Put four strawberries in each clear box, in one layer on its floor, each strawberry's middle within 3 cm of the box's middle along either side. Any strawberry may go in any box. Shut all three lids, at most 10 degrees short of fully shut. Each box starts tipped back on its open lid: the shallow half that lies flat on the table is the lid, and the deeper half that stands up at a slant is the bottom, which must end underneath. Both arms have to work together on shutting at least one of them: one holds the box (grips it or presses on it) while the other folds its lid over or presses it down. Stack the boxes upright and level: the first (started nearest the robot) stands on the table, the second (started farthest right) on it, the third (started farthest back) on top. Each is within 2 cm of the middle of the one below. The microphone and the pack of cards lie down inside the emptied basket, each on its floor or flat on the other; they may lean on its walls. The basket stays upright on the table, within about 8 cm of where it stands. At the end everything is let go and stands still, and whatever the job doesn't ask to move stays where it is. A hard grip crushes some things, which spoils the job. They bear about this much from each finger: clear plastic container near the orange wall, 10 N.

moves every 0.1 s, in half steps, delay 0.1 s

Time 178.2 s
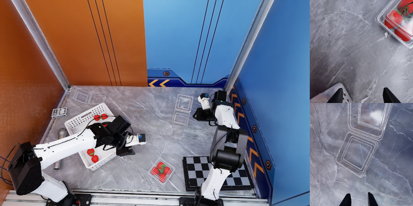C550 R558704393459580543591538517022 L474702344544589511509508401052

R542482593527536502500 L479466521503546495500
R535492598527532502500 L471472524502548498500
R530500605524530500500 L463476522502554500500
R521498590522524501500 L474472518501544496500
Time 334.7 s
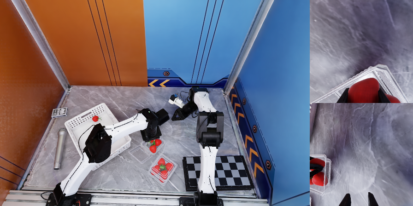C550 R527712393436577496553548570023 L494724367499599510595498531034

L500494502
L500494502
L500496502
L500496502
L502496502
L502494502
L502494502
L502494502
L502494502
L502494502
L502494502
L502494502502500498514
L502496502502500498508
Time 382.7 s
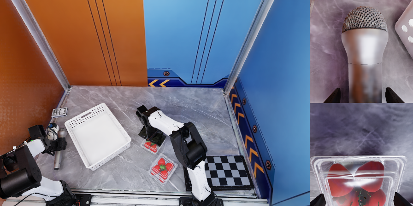C550 R497720361500600499586499450088 L366726360491588547598501518058

L506504497
L504502499
hold
hold
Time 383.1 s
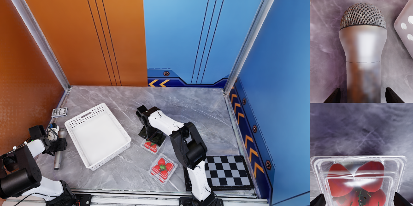C550 R497720361500600499586499450088 L366726360492588547598500518058

hold
hold
hold
R500488500 L500500500500500500464
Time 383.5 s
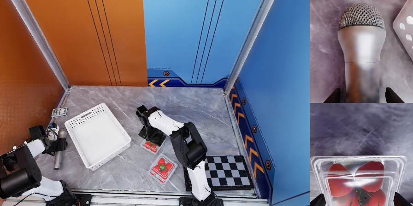C550 R497720361500600499586499450088 L366726360492588547598499517058

R502478500 L500500500500500500464
R500460500 L500500500500500500481
R500444500 L500500500500500500488
R498420502 L500500500500500500488
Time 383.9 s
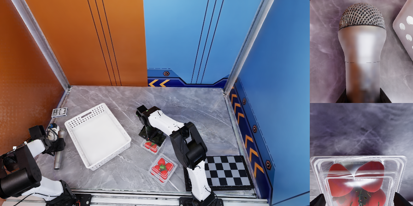C550 R497719360501600498586498450088 L366726360492588547598499517035

R500402500 L500500500500500500488
R503420495
R507402491502500502500 L499474494
R510384484 L500450488
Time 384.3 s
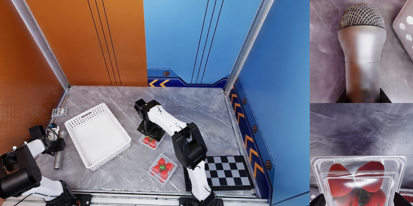C550 R496709362500600499586499449088 L366726360492588547598499517035

R517386463504504501500 L503422481
R525406438504506501500 L500396484
R538438412498508498500 L495382491507500505490
R539458405498508498500 L495380491507500505490
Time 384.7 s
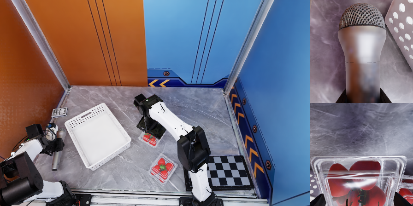C550 R497697358500600501586501449088 L368719357494589545598498517035

R538472412500510500500 L500386484
R536480412500512500500 L501388480
R522480444504510501500 L502416484
R520480446505510503500 L525432494504492501490
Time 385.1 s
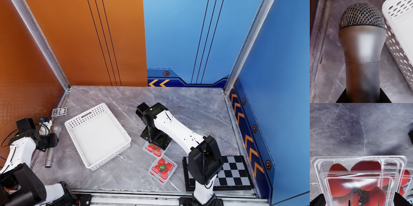C550 R503695343502600498584497446088 L368704355493589546598499517035

R523484438505510503500 L549444501503484504490
R528486431505510503500 L556444508503480504490
R523482438507510505500 L557448516507470507490
R517482451507510505500 L552454523507458509490
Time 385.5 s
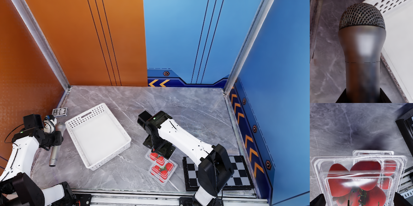C550 R506694332503600497583496444088 L377700355493590543598499518035

R516488455505510503500 L558460526510452511490
R512490470505508503500 L533460521512458510490
R511498478505506503500 L526460524512454510490
R510504482505506503500 L528462526510450513490
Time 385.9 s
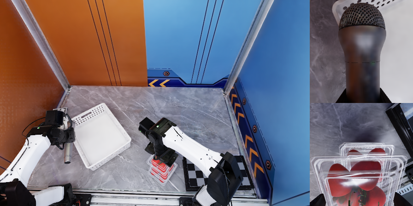C550 R508694326502600498581497441088 L390699357487591540596502528035

R508510483503504504500 L551464533510450513490
R504502489505504503500 L534464525512458510490
R499506496505502505500 L528470522514452510490
R498512498505502505500 L530476522512450512490
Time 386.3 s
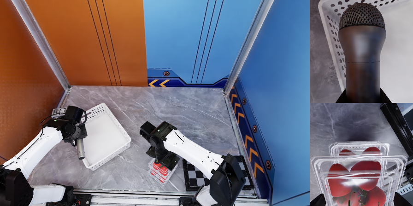C550 R510697323503600497580496440088 L401699360479591536591505541035

R500514498505502505500 L540480524512454514490
R498506500505502505500 L523508521512464510490
R500500500505502505500 L494530513514470510490
L477548509514478510490
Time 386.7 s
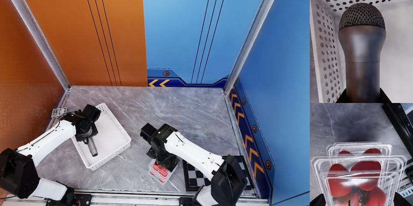C550 R510699323502600498580497440088 L410702363472590532584508553035

L479562509512486510490
L484556514514490510490
L487542522515492508490
L488528526517492508490
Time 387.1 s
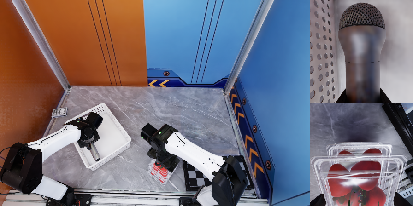C550 R510699323501600499580498439088 L409716360469591529581510557035

L488512526517494508490
L487508522515494508490
L485506518514494510490
L484506516512494510490
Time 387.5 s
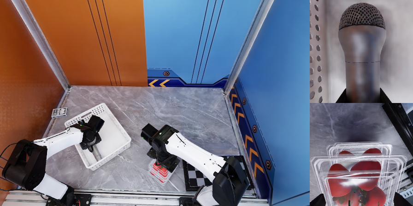C550 R510699323501600499579499439088 L409721362470590531581507558035

L484504513510494511490
L484500513510494511490
L484500513510494511490
L484500513510494511490
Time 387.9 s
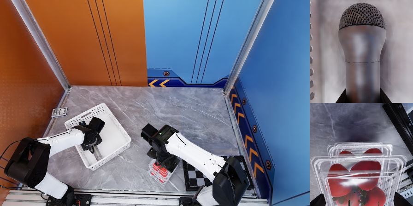C550 R510699323501600499579499439088 L409725362470590532581507558035

L483500509508494511490
L482498505503494510490
L484498500501496510490
L486498498501496508490
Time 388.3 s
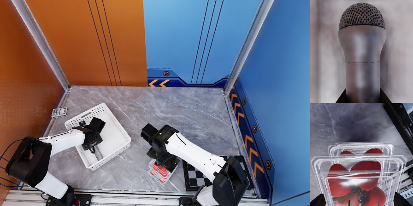C550 R510699323500600500579499439088 L409725364468588535581506559035

L486496498501496508490
L486496498501496508490
L487496496499496508490
L487496496499496508490
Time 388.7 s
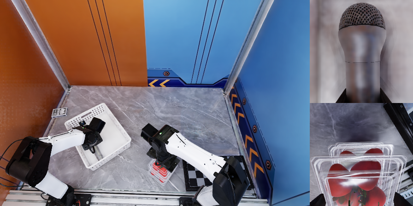C550 R510699323500600500579500439088 L409725364468588535581506559035

L488496498501496508490
L490494499
L494494501
L496496503
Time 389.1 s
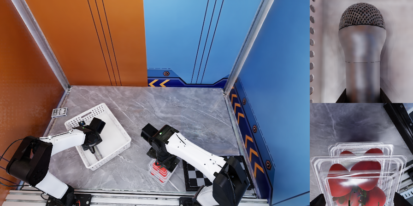C550 R510699323500600500579500439088 L408725364466587534579508560035

L498496502
L499496504
L499496504
L499496504
L499496504
L499496504
L499496504
L498496502
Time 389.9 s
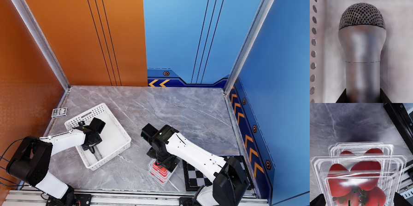C550 R510699323500600500579500439088 L407725363464587534579508561035

hold
hold
L504500501
L504500501
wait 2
R498500500500500500507 L504500499499502496523
